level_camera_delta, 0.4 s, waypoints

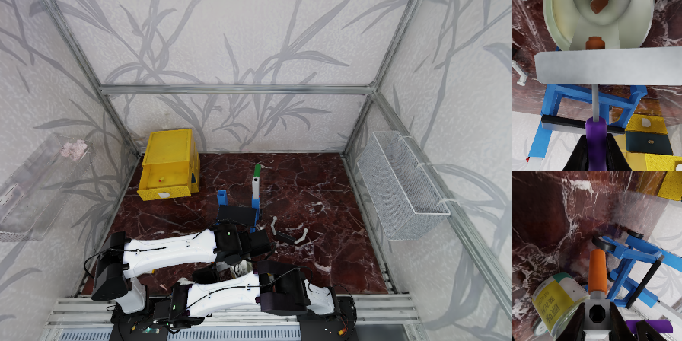R -132 791 220, 10 64 76, -25 -73 64, 22. L -65 741 296, -6 86 51, -96 9 -27, 16. Camera 903, 1 77 64, 100 -1 0

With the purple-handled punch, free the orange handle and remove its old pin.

R500497502502499500490 L500501499499500500484
